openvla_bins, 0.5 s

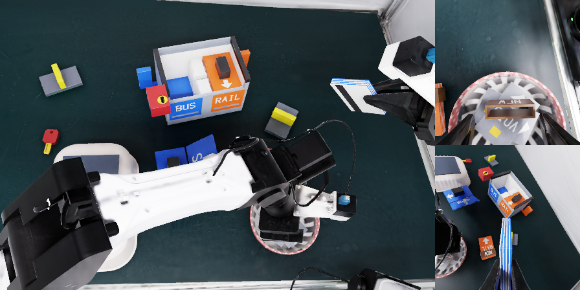R 223 -70 506, -68 -17 71, 39 -91 16, 9. L 139 133 662, 40 47 79, -17 88 -44, 70. Camera 714, 9 -43 -90

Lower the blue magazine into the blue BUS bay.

117 137 138 166 130 102 0 88 117 111 147 102 47 110
